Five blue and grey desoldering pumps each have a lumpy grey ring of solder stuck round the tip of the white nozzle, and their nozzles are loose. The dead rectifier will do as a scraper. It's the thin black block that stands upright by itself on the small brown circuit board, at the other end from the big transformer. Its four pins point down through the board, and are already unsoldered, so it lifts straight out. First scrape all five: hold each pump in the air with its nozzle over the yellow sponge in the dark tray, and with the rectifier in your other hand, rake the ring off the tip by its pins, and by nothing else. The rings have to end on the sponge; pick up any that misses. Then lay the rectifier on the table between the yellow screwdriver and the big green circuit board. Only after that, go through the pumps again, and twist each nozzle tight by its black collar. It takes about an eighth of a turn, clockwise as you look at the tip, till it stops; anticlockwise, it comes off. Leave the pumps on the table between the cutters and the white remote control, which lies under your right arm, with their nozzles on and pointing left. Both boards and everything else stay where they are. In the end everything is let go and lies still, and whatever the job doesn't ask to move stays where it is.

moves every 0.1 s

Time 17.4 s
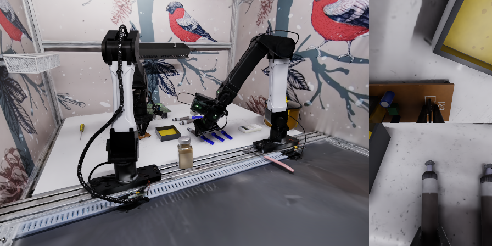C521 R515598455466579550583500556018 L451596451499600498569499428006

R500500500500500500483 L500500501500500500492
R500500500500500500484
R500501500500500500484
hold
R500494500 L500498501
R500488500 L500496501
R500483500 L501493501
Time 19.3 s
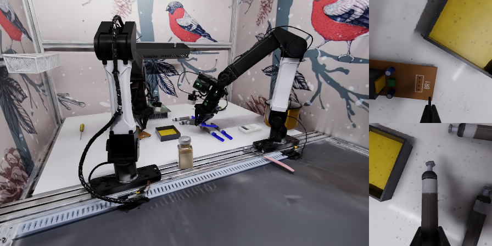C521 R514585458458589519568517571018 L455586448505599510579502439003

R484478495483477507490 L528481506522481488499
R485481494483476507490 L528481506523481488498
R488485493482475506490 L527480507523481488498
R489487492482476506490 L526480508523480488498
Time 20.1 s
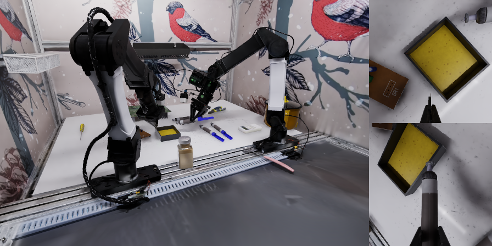C521 R508582459454587480543541580018 L470582444513588545595503468003

R486496486491489506490 L520476511525478488499
R486496488494492506490 L518476510525477488498
R485494489496494506490 L518475510525477488498
R485491491497496507490 L516477513524478488498
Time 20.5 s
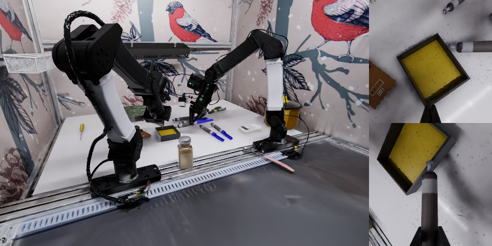C521 R507585457456586475540544580018 L477580443511579561599500483003

R485488491498496507490 L514480516523479488498
R487488492498497507490 L510485519519482490498
R489489493497497506490 L507488521516486492498
R491489494497498505490 L505491520513489493498
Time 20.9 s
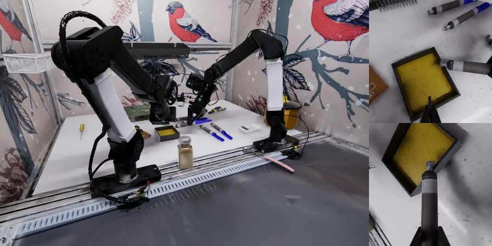C521 R505585456455586475538544581018 L481580446506571570600496495003

R492489494497498505490 L504491515511492495498
R493490494497498505490 L504491513510495495498
R493490495497498505490 L504491513509496496498
R494490495497498504490 L504494512508497497498
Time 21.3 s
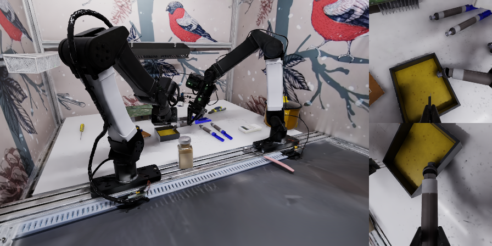C521 R505585456454585475538545581018 L482581448505569573600494499003

R494490495497498504490 L504495512507497497498
R495491495497498504490 L504495511507497497498
R495491497498498503490 L504492509507498497498
R496492498499499503490 L503490507507498497498
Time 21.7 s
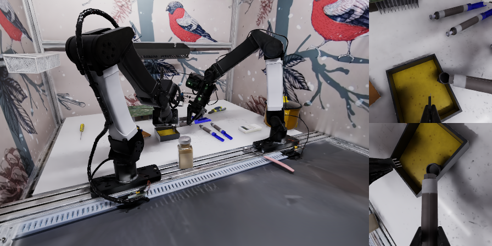C521 R504584455453583472536548580018 L482583450504568573600494499003

R497494500 L502489506506498497498
R499496500 L502490505506498497498
R499497501 L502490505506498497498
R500497501 L502490505506498497498
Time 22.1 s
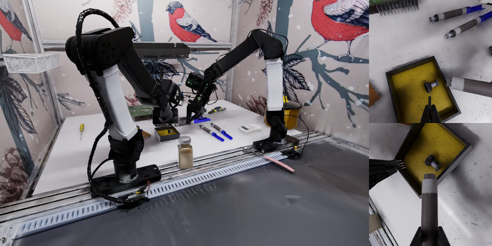C521 R503583455452583471535548580018 L482582450505567574600494499003

R500497501 L501491504505498498498
R500498501 L501492503504499498498
R500498501 L501494501
L501496501
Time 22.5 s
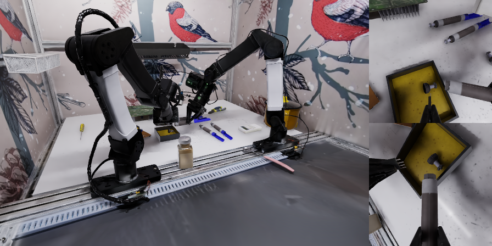C521 R503583455452583471535548580018 L483581451505564576600492500003

L500497500
hold
hold
hold
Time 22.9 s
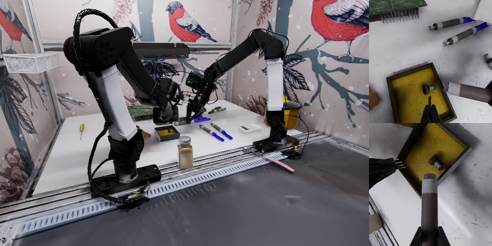C521 R503582455452583471535548580018 L483580451505563577600491500003

L500502499
L500502499
L500502499
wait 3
R505498500 L499499497
R510495499 L497498495
R522493505502499500490 L493495493499498501498
R534495510503498500490 L488494492499497501498
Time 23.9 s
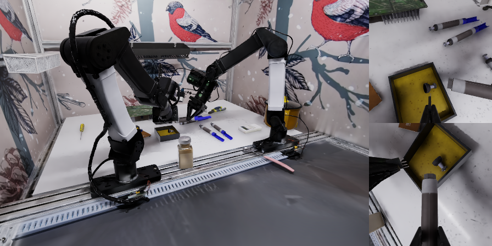C521 R505579455449582473533548582018 L482578450505563578600491501003

R543502517504497499490 L483496492498495501498
R546507522505496498490 L479498493498494501498
R542510520505494498490 L477501493497493501498
R540511520505493499490 L475502494497492501498
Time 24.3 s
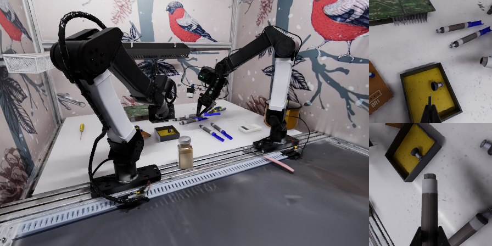C521 R516577465448583479533542585018 L478576449502563578599491505003

R540511520505492500490 L474503495497491501498
R540511521505492501490 L472502496498490501498
R531509512503492501490 L478503497498492501498
R530509511503492501490 L476503497498491501498
